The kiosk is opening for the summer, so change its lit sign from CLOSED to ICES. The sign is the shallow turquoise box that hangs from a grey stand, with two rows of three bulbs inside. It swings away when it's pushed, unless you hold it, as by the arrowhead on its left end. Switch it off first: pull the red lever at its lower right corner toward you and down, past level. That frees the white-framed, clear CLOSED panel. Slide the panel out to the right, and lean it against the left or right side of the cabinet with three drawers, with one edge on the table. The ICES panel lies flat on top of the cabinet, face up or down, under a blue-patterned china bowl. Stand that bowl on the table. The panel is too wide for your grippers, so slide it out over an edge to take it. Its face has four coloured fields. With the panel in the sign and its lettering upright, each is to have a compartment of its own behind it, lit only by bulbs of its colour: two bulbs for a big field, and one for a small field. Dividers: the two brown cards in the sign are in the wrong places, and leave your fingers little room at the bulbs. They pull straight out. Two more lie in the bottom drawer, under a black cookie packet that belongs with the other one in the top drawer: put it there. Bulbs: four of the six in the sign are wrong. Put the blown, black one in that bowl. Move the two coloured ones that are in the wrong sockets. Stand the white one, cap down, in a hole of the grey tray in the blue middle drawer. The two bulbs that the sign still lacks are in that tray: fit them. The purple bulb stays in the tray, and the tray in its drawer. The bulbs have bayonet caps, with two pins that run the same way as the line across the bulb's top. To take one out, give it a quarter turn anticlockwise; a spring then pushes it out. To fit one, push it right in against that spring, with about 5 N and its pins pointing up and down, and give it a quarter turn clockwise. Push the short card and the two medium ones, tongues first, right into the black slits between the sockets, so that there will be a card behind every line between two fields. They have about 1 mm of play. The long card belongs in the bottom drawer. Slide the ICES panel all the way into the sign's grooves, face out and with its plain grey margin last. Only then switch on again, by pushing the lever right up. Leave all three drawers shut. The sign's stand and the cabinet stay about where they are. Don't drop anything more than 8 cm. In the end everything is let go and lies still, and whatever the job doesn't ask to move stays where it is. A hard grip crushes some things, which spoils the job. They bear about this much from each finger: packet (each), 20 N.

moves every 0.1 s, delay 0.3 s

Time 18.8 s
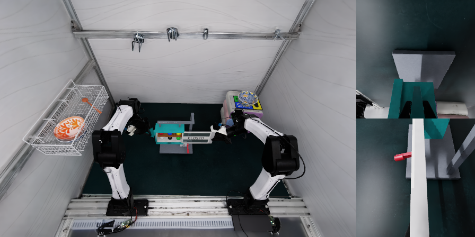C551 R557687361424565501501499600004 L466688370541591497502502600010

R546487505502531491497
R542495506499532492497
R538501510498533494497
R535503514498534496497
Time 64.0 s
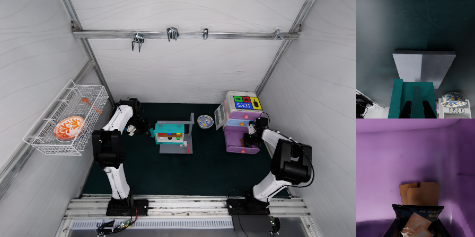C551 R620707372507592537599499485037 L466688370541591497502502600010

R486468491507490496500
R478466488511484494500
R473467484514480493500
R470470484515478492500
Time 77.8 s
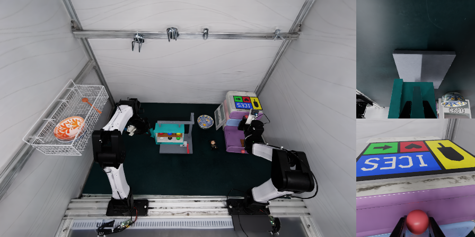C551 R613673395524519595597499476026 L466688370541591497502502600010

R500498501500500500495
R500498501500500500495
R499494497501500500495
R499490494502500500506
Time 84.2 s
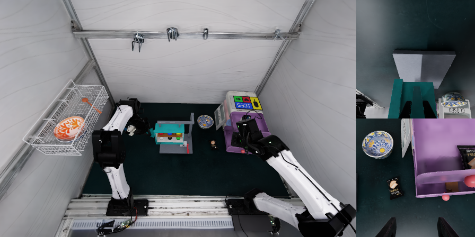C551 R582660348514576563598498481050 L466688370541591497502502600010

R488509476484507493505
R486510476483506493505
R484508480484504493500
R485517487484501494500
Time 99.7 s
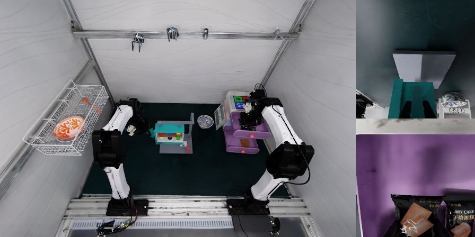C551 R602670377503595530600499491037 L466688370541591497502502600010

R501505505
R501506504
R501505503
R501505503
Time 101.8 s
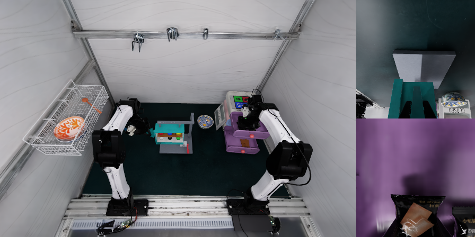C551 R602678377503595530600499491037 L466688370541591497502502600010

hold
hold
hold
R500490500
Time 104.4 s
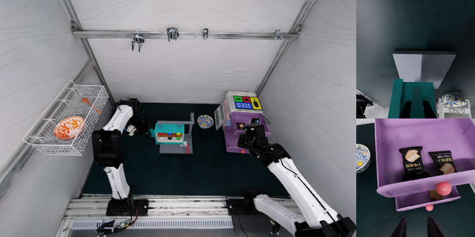C551 R596665352525566571595495470025 L466688370541591497502502600010

R503498517508507499495
R503500518506505498495
R503504520505504497495
R504506522505503497495
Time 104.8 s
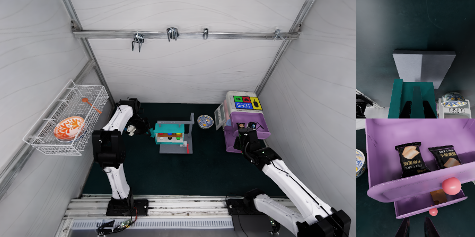C551 R596671354530562573593497464018 L466688370541591497502502600010

R505505526505503496495
R505505529506503495495
R504503532507502495495
R505503534508502495495
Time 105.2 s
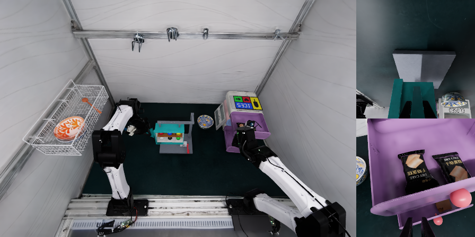C551 R595673359531559575593498463011 L466688370541591497502502600010

R506502536509502495500
R506501537510502495500
R505499538511502495500
R504498539511501496500
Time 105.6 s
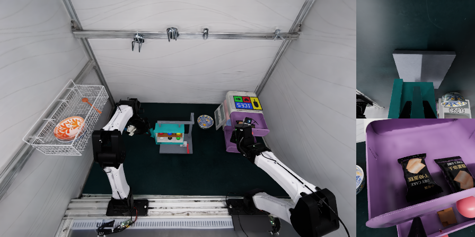C551 R596674367533555577593496463000 L466688370541591497502502600010

R504497539512501496500
R504495539512501496500
R503492539513501496500
R503489538514501497500
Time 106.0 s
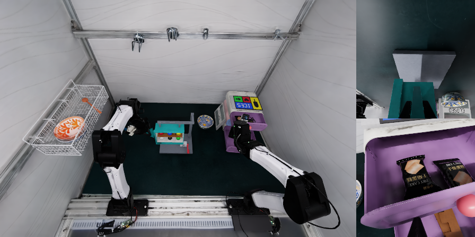C551 R598676377536548580592495462000 L466688370541591497502502600010

R502485537514501497500
R502481535514501498500
R501481528512501499500
R501480525513501499500
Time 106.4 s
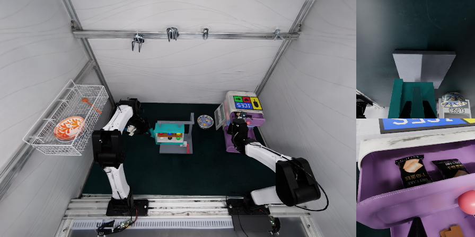C551 R599678386537541583592494462000 L466688370541591497502502600010

R501481523512501500500
R501483522511501500500
R501483521511501500500
R501481520511501500500
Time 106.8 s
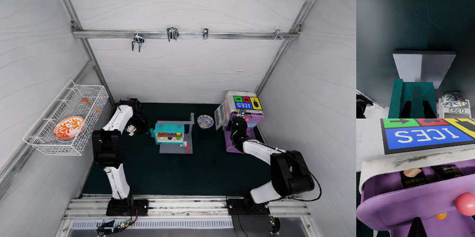C551 R600676392538534586592495461000 L466688370541591497502502600010

R501481517510501500500
R501481514510501500500
R500484511508500500500
R500488510507500500500
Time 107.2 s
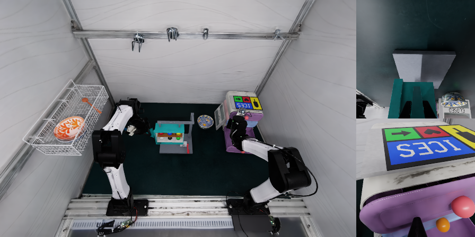C551 R600674395539529588592496461000 L466688370541591497502502600010

R500491509505501500500
R500492508505501501500
R500494508504501501500
R500494507504501501500
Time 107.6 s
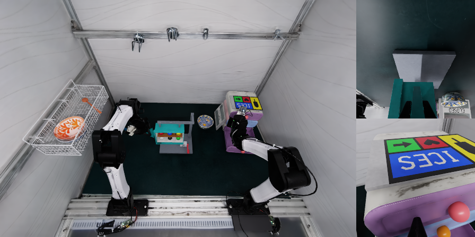C551 R600672397538525589592497461000 L466688370541591497502502600010

R500494507504501501500
R500495505503501501500
R500496503
R500496503
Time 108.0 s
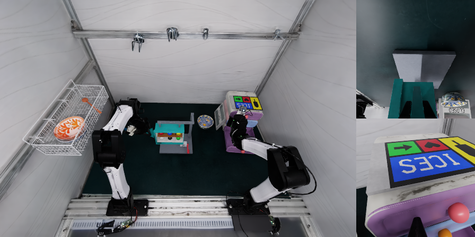C551 R600671398538524589592498461000 L466688370541591497502502600010

R501496502
R501496502
R502496501
R502496501
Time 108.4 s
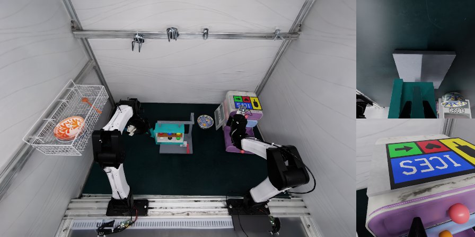C551 R600671398538524589592498461000 L466688370541591497502502600010

R502496501
R503496501
R503496500
R503497500
R503497499
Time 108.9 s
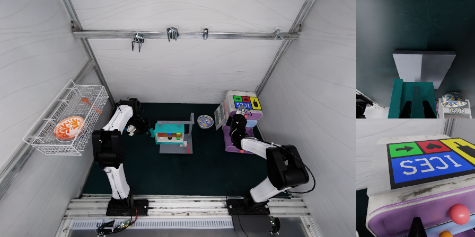C551 R600671399538523590592498461000 L466688370541591497502502600010

R503497499
R502495490
R500494480
R490493470500499495500
R477497460498496490500
R475511467494495490500
R466521469490493486500
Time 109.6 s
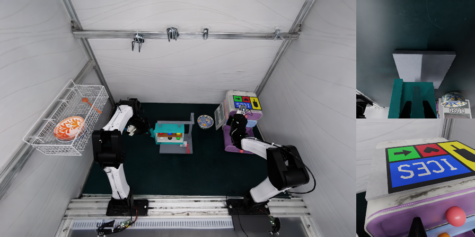C551 R601668398540520589591500459000 L466688370541591497502502600010

R466524469488493483500
R460524465487492481500
R459519463488491479500
R461518463489492478500
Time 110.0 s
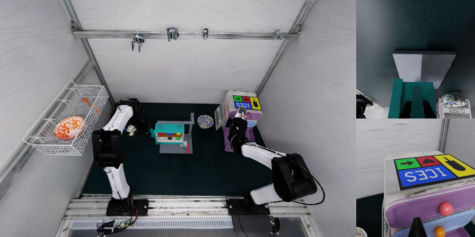C551 R594663390540513591592496460000 L466688370541591497502502600010

R462520462489493477500
R463521462489493476500
R465520462489493476500
R467519462489494476500
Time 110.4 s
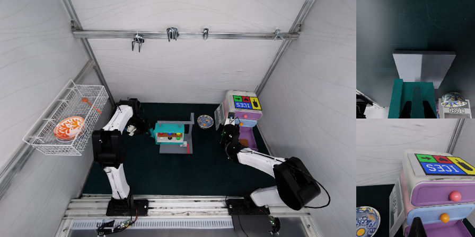C551 R581663382535511593593481467000 L466688370541591497502502600010

R467518462490494475500
R467519462490493474500
R468520463490493474500
R468521463490494473500
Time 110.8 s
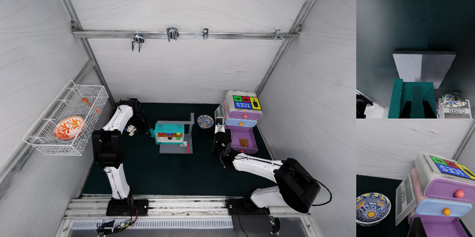C551 R566663372530508595590464475000 L466688370541591497502502600010

R467522464490494472500
R466522465490494471500
R466520467490494471500
R466517467491493471500
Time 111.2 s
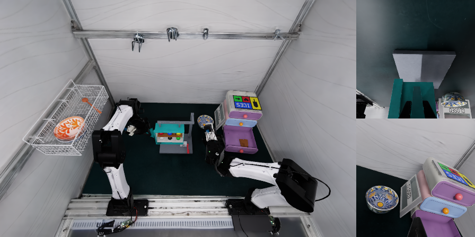C551 R556662364526506596585452480000 L466688370541591497502502600010

R466518467491493470500
R465521469491493468506
R463522472492493466506
R467523475492493467506
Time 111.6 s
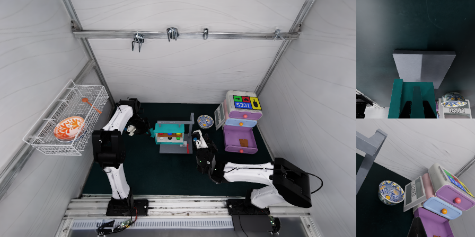C551 R543663355522505598578439486000 L466688370541591497502502600010

R466525480493493466506
R464525484494493466506
R466525486495493467505
R464526491496492468507
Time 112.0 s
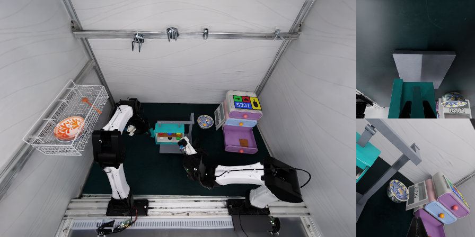C551 R530664349517505598567426492002 L466688370541591497502502600010

R462524495497492469507
R460522498497492471500
R458521501498491471508
R456521502498490472508
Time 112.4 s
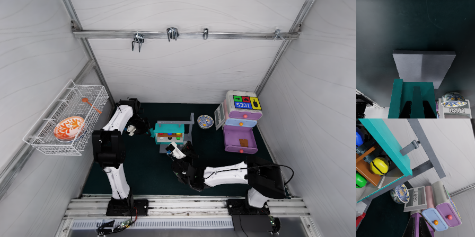C551 R519668348515504599550413496009 L466688370541591497502502600010

R454522503498489472500
R453524505498489471506
R456523505498489472506
R460523503498489473500
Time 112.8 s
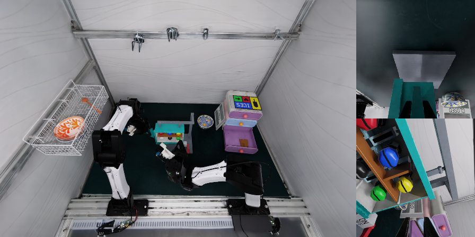C551 R507672351513502599534406498018 L466688370541591497502502600010

R472521500498491477500
R477520501498491479500
R479521501498492480500
R478522501497492481500
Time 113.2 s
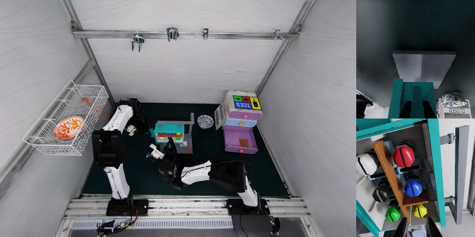C551 R496675354509500600519402498023 L466688370541591497502502600010

R479523500497492481500
R483522497497492482500
R487523498497492483500
R489523500497493484500
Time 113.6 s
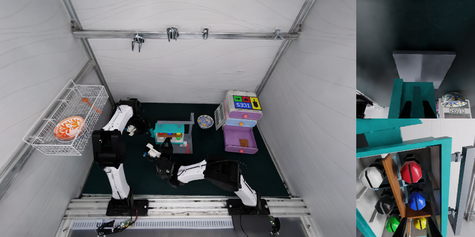C551 R492676356508499600513401498023 L466688370541591497502502600010

R489522502497493486500
R489521503497493486500
R489521502497493487500
R489522498496493487500
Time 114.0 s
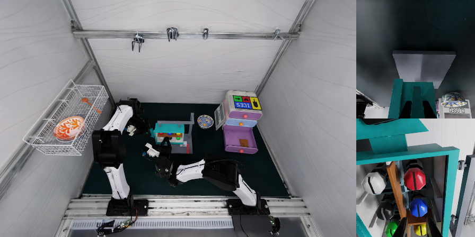C551 R490677359507499600510400498023 L466688370541591497502502600010

R489522495496492487500
R489523493496492486500
R489523493496493486500
R490523493496493486500
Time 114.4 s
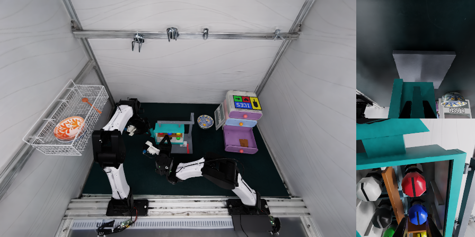C551 R490676361508498600510400498023 L466688370541591497502502600010

R490523493496493487500
R492522494496494487500
R495520495497496489500
R498517495498497491500
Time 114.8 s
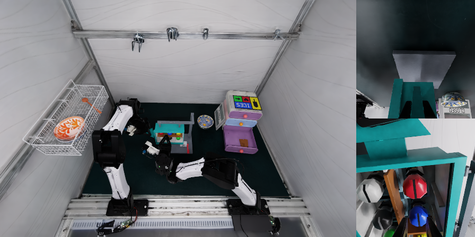C551 R489677361506499600508400498023 L466688370541591497502502600010

R499511495499498494500
R499504496499499497500
R499498498
R501496500
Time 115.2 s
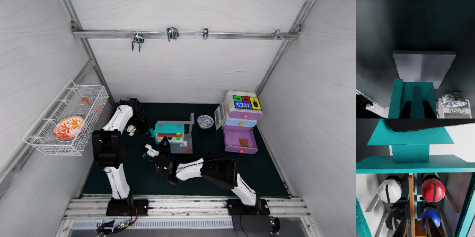C551 R488682360502501600500400501023 L466688370541591497502502600010

R501495500
R501494500501501503500
R501494500
R501495501
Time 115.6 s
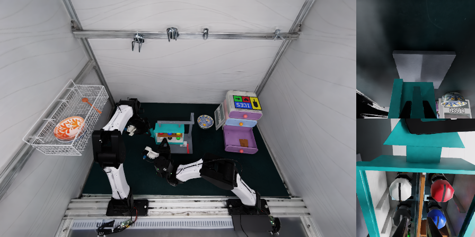C551 R488683360501502600496400502023 L466688370541591497502502600010

R500495501
R500495501
R500495500
R500496500
R500497500
R500497500
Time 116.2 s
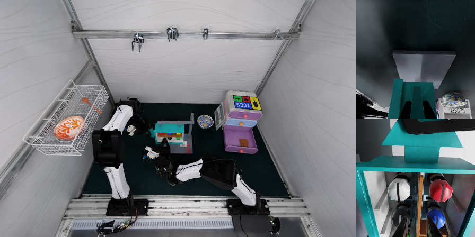C551 R488683360501502600497400502023 L466688370541591497502502600010

R500497500
R500498500
R502497505
R503496510499501502500
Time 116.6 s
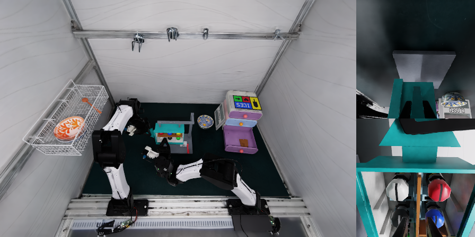C551 R488683360501501600498400501023 L466688370541591497502502600010

R502496509
R501496507
R502497506
R502497505
R502497508
R501497511
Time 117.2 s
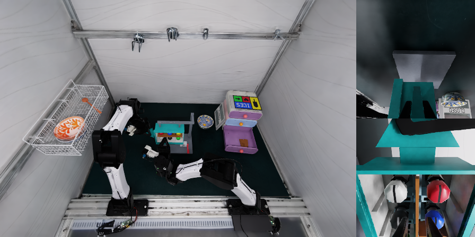C551 R488682360501502600500400502023 L466688370541591497502502600010

R500496512
R499496511
R498499508
R498500507
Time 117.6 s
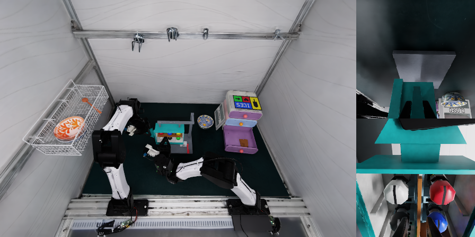C551 R489682363503502600499400502023 L466688370541591497502502600010

R498501507
R498502507500499499486
R498503507500499498486
R498504505500499498492
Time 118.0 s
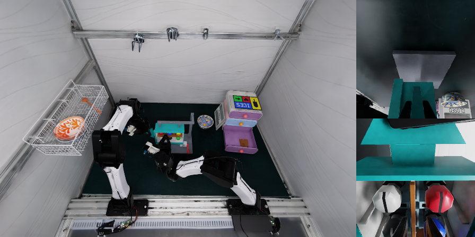C551 R489681365502502600500400502023 L466688370541591497502502600010

R498503504
R498503504
R498503504
R498503504
